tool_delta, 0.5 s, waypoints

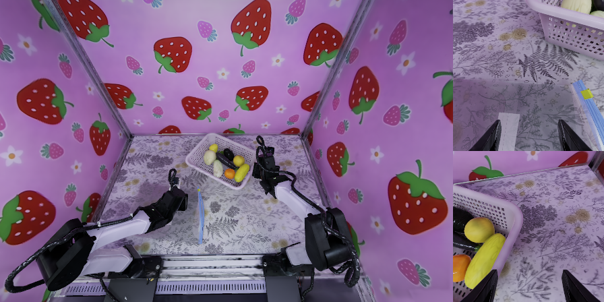R 182 750 502, 9 65 75, 99 5 -16, 70. L -225 815 393, 2 64 76, 100 3 -5, 60. Camera 900, 0 78 63, 100 0 0

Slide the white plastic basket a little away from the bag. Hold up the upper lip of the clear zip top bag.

R504485493491478515493 L476552477503487507489
